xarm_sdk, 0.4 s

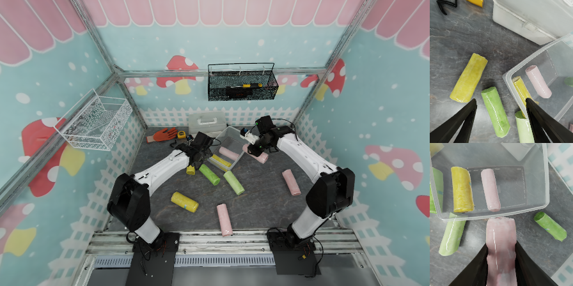R 398 -161 170, 35 21 -91, 72 -68 12, 37. L 382 113 137, 53 -6 -85, 37 -88 30, 78. Camera -54 42 797, 62 -1 -78, -1 -100 0
right.set_servo_cartesian([398.3, -160.5, 169.6, 172.7, -23.1, 49.6])
right.set_gripper_position(336)
left.set_servo_cartesian([381.6, 112.8, 136.9, 160.7, -26.1, 31.9])
left.set_gripper_position(705)

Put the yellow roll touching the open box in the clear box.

right.set_servo_cartesian([457.6, -140.7, 181.3, 166.7, -22.6, 59.1])
right.set_gripper_position(215)
left.set_servo_cartesian([370.9, 139.8, 140.9, 159.0, -26.9, 20.1])
left.set_gripper_position(708)
